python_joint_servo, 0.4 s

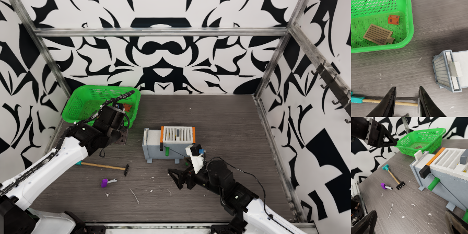R joints 41 42 22 1 -12 19, 203 -79 191, 56 76 -32, 67 -64 -36, 89. L joints -31 81 73 -45 -20 -13, 341 161 211, 63 0 -77, -14 -98 -12, 30. Camera -108 -57 884, 62 -1 -79, -1 -100 1
right.servo_j([0.720, 0.738, 0.389, 0.025, -0.203, 0.325])
right.gripper.move(0.089)
left.servo_j([-0.546, 1.413, 1.272, -0.779, -0.341, -0.234])
left.gripper.move(0.030)

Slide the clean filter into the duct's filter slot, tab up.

right.gripper.move(0.090)
left.servo_j([-0.330, 1.298, 1.276, -1.001, -0.039, 0.078])
